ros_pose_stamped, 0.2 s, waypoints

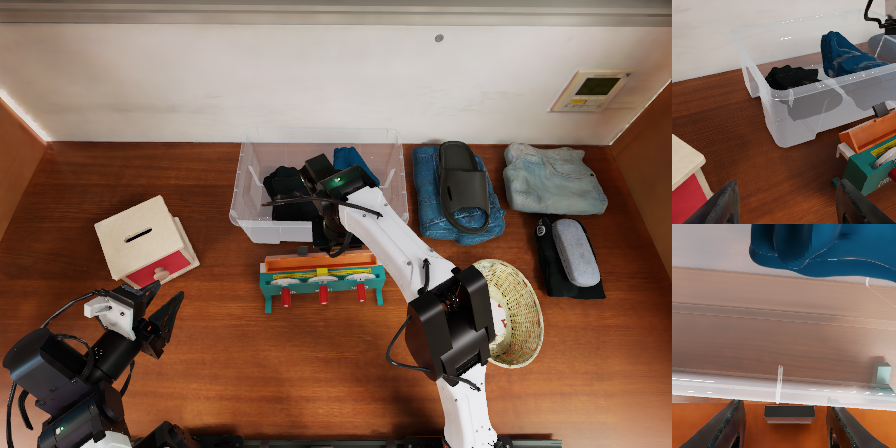R 391 -26 113, 10 2 -100, 8 -100 -1, 36. L 250 265 219, 88 -39 -27, -40 -92 1, 45. Camera 60 -15 820, 47 -1 -88, 0 -100 1
right_pose: {position: {x: 0.3914, y: -0.0259, z: 0.1128}, orientation: {x: -0.998, y: -0.039, z: -0.049, w: 0.006}}
right_gripper: {position: 0.0360}
left_pose: {position: {x: 0.2497, y: 0.2649, z: 0.2188}, orientation: {x: 0.780, y: -0.161, z: 0.592, w: 0.128}}
left_gripper: {position: 0.0450}

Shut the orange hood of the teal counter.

right_pose: {position: {x: 0.3897, y: -0.0265, z: 0.1108}, orientation: {x: -0.998, y: -0.039, z: -0.046, w: 0.004}}
right_gripper: {position: 0.0356}
left_pose: {position: {x: 0.2496, y: 0.2649, z: 0.2189}, orientation: {x: 0.779, y: -0.162, z: 0.592, w: 0.128}}
left_gripper: {position: 0.0459}
